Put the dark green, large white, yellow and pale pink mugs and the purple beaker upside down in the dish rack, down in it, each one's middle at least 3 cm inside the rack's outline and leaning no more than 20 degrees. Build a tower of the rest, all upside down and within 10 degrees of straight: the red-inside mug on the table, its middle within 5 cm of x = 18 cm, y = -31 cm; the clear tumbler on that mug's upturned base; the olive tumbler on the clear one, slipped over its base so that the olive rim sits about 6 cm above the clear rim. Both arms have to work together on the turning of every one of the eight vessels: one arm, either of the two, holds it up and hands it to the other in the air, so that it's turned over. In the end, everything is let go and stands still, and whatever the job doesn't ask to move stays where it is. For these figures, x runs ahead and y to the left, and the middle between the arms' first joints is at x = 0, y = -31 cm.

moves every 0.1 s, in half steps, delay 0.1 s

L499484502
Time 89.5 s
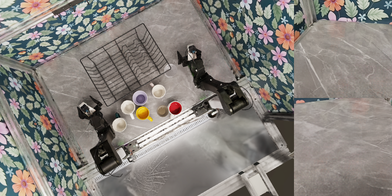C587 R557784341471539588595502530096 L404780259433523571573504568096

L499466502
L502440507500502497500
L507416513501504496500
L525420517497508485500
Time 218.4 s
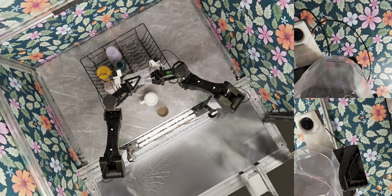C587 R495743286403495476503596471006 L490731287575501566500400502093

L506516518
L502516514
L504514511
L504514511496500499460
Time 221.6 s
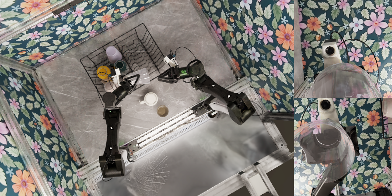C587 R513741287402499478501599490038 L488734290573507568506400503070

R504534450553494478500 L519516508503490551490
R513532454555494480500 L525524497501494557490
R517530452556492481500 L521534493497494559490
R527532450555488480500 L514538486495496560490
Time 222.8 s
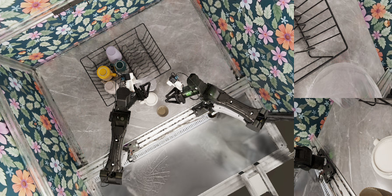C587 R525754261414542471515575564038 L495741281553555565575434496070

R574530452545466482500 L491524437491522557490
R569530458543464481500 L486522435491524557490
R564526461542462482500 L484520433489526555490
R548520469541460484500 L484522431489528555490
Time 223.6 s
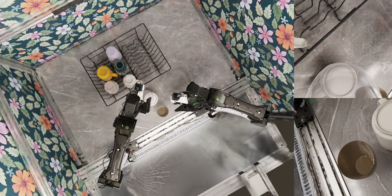C587 R537761251434567465493540591038 L495746264534579551594476474070

R505506491532462489500 L508598458488524541490
R508504493526468493500 L506592467490516535490
R508502493526468493500 L505574478495512529490
R507500491523468493500 L504558488498510524490
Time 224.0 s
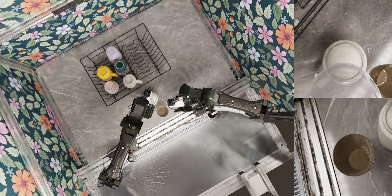C587 R536765250445576465478526594038 L498758257526587542592491462070

R505500491521470493500 L503548492498508519490
R505502491522466492500 L500536497499504514490
R504504488526462490500 L497528498497500510490
R503506487526456490500 L496522499497500508490
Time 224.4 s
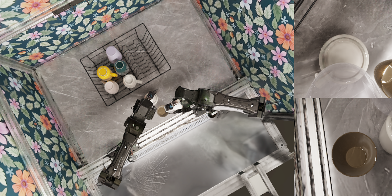C587 R534766248453582467463516592038 L499762256522588543590498457070

R504506488526458490500 L495522496495500506490
R511504493520466491500 L497522495494500508490
R512502492517468491500 L495522493492498507490
R512502492517466491500 L497520495493498505490
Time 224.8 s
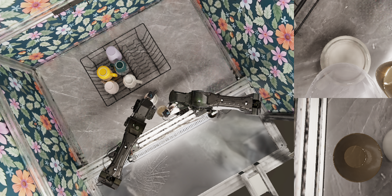C587 R533768247462587469446506584038 L499763256522587543590499457070

R512500492513472490500 L497518495493498505490
R512500492512476492500 L497514495495498503490
R513498493509478492500 L498506496
R513496493506484492500 L498502496
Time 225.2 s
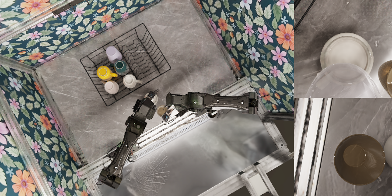C587 R532770246468591472435501576038 L499765256520589542590500457070

R514494496503490492500 L498502496
R515492497501494493500
R515490497498496493500
R515490497497498495500
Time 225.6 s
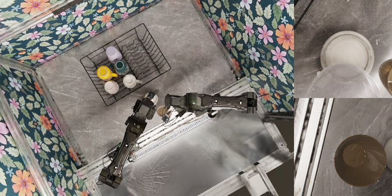C587 R532770246470592473431499573038 L499765255519589541590500457070

R517492495497498495500
R514494496497500495500
R511494496
R505494497
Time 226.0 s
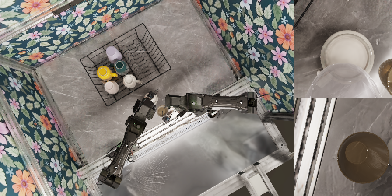C587 R533770246473592473431500572038 L499765255519589541591500458070

R504496495
R501496498
hold
hold
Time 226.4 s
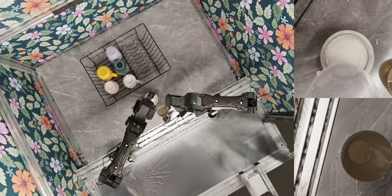C587 R534769245474592472431502572038 L499765255519589541591500458070

hold
hold
hold
hold
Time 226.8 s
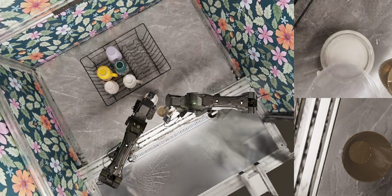C587 R534769245473592472431502572038 L499765255519589541591500458070

hold
L507500508
L512502517
L520506529503500500490
L528504542507500498490
L532496553511500496490
L534488560514500496490
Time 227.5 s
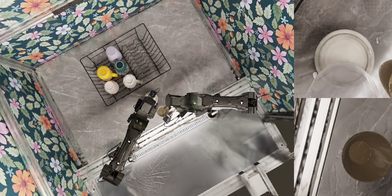C587 R534769245473592472431502572038 L501770257518591538590500457070

L528486555517498495490
L523486544514498496490
L515488532514498496490
L512490527511498496490
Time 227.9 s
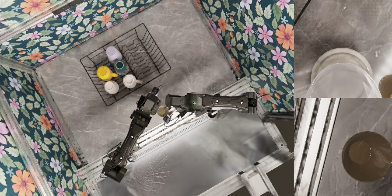C587 R534769245473592472431502572038 L504771261518590540590501457070

L508494522510500497490
L506500518507500498490
L504508514
L503512512
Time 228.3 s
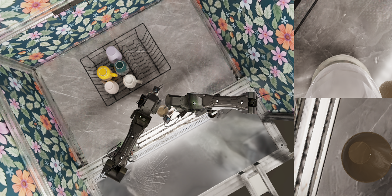C587 R534769245473592472431502572038 L505770263520588543590501457070

L501512511
L503510512
L503506512
L503506510
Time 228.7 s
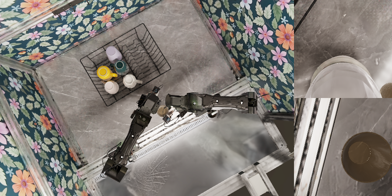C587 R534769245473592472431502572038 L505772263520588543590501457070

L501506508
L499506507
L499506507502500501520
L499506507502500501520
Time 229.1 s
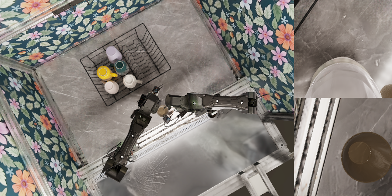C587 R534769245473592472431502572038 L505772264520588544590501457070

L499504504502500501518
L498504503
L497504500
hold
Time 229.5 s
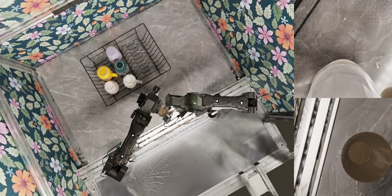C587 R534769245473592472431502572038 L505772265520587545590501457088

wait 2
L498488496
L497476495
L496454489
L494430488
R492504491 L495416491502496494500
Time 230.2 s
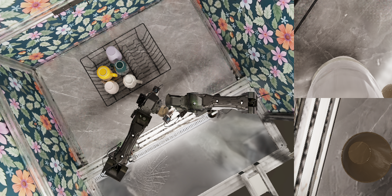C587 R534769245473592472431502572038 L505771264519588543590501457088

R484508485 L493414492503492487500
R473518476 L494428498502486478500
R465528467 L497442508501480470500
R462546467 L501454521500476459500
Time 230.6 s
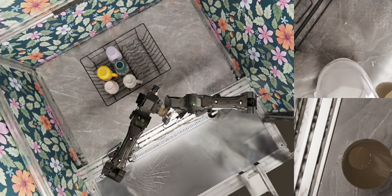C587 R532770242472592471430502571038 L504763264521587545592498460088

R462560470 L508458529503474451500
R475580480 L513454538505472445500
R487596490 L516456541506472444500
R495594496 L513456541505474443500
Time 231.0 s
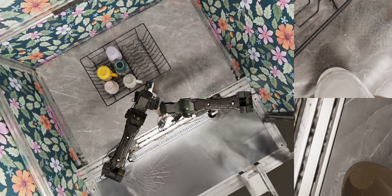C587 R527777238473592471430502571038 L503761269530583548595481474088

R496582499 L510454542506476441500
R494566498 L508450542506478441500
R496554499 L506448541507480439500
R498540499 L504444539507482439500
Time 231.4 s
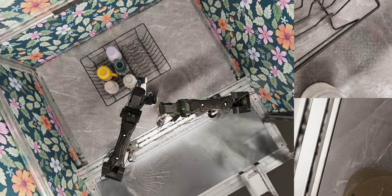C587 R526788238472592471431502572038 L502758276541574553590458488088

R503530500 L500442538507482439500
R506524499502500497462 L496436537507484437500
R510524500502500494462 L493434535509488438500
R514524501503500492484 L489430530507490437500
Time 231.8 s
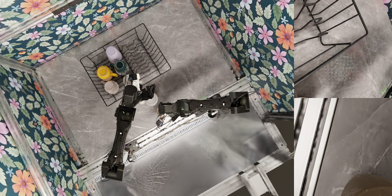C587 R524789238470591471431500572012 L499755282552561560577436498088

R518526499502500491495 L487428526509492438500
R518524499502500491495 L484426520507496437500
R517524501502500491495 L478426515510500436500
R519506502502500491495 L471424508510504436500
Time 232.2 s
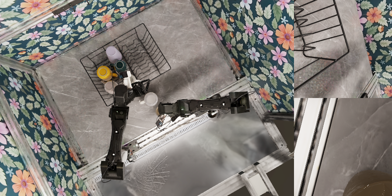C587 R524789237469590471431499572006 L494749286561545565556417505088

R519488502500500490495 L466424501509506438500
R522460507499502494495 L465424490507512439500
R523430510496502499495 L465424480506516444500
R516420512493502505495 L475438477508518455500
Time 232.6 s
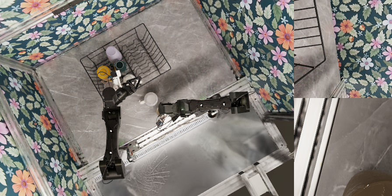C587 R526788238472592471431501572006 L485742288569525568530405505088

R512402514491502518495 L478446470506520464500
R516398518486502524495 L480454464505522468500
R525394517484502526495 L473458460504522470500
R530392517484500533495 L476464460502522476500
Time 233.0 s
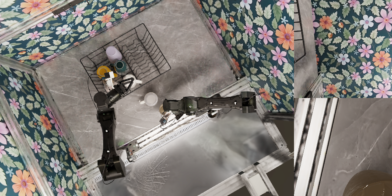C587 R529777241465589470434500575006 L479737285575511566511401504088

R537394511484498536495 L481470459501522480500
R541400510486496537495 L488472460501520486500
R547406505487496538495 L497478469502516491500
R554412500489494540495 L502484478502514494500
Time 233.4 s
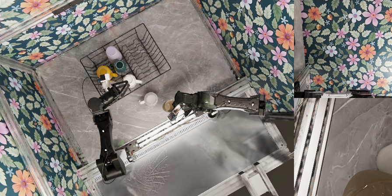C587 R534763245449579467437493578006 L474735281579503561501400504088

R552420496490494538495 L506488487502510497500
R543426494495492542495 L503492490501508498500
R533430493498492544495 L502494491
R496432502501492547495 L501494493
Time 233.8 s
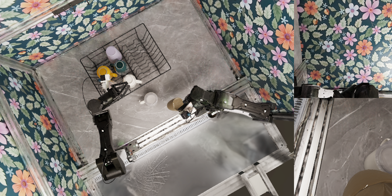C587 R542751247433566466442482579006 L474733279581502558499400504088

R463434511503492548495 L501494496
R457448509503490538495 L500494497
R441448517506492538495 L501496498
R429448522508492537495
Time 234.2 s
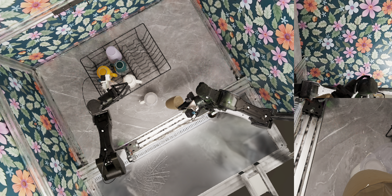C587 R539746249424555466445473579006 L474733279582502557499400504088

R414446531509494540495
R428448527510496536495
R427444531512496540495
R427440534514496544495
